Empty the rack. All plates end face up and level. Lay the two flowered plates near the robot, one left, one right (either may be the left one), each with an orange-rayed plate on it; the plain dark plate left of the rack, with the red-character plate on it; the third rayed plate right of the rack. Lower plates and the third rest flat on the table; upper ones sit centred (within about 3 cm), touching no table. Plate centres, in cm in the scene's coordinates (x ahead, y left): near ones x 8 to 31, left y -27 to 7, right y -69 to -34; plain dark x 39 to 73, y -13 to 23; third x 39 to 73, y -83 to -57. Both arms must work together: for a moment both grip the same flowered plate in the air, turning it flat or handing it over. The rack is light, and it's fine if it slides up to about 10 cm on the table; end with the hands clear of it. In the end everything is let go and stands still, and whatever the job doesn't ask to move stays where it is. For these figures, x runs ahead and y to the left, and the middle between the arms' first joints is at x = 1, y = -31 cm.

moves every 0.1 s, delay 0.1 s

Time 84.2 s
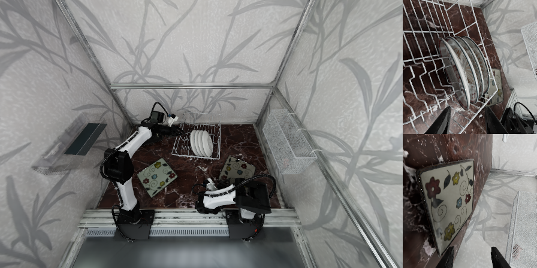C551 R538702325550536579512407535039 L471674392584548525554426459038

L513524489481501498500
L512525489482501499500
L512526490483501499500
L511526491484501499500
L511526492485501500500
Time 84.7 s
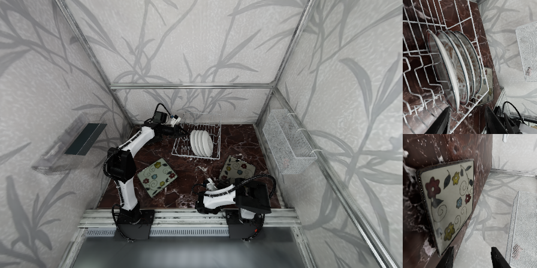C551 R538702325550536579512407535039 L476674391587546521550421466038

L509526492485502500500
L506525492486502501500
L503524492487501501500
L502524491487501502500
L501524491487501502500
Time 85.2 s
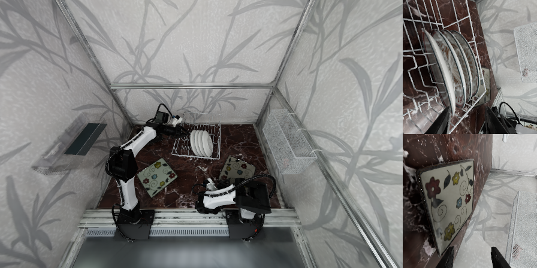C551 R538702325550536579512407535039 L478674391587544520548419468038

L501525490487502502500
L500523490488501502500
L500518490490501502500
L499510491493501502500
L499506493495500501500
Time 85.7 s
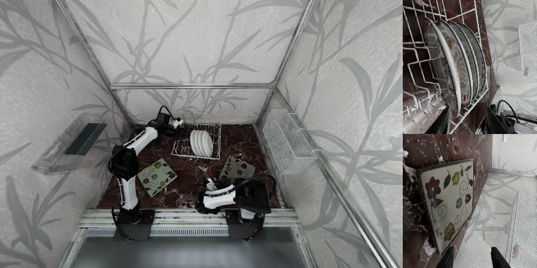C551 R538702325550536579512407535039 L479679390587546515549417473038

L499504496497500501500
L499502498
L499502499
hold
hold
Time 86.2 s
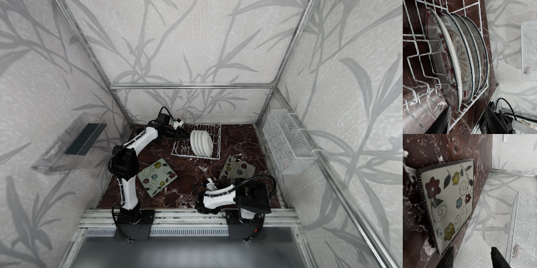C551 R538702325550536579512407535039 L478680388587548513549416476038

hold
L502506507499499500500
L504510515497498499500
L512514515498498499500
L519513513
L517504508
L512498508504499499500
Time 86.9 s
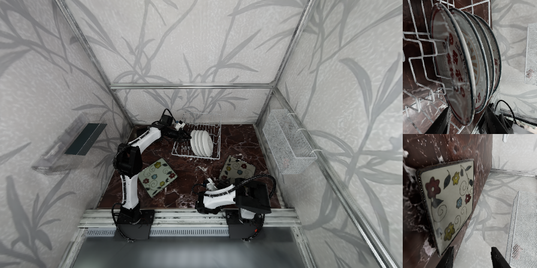C551 R538702325550536579512407535039 L482686390587548511550415481038

L504499510504498499487
L501502511503498500487
L500504510503498500481
L499505510503498500487
L503505510503498500493
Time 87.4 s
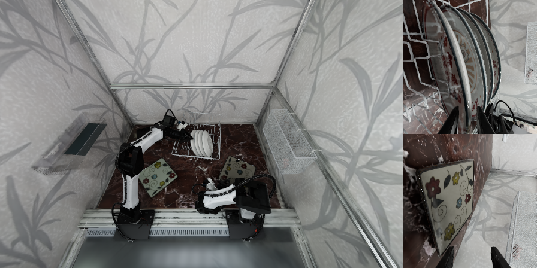C551 R538702325550536579512407535039 L484687390587547511549415480016

L508507510503498500500
L508507509502498501500
L507503507502498501500
L504499507503498501500
L501496509504497501500
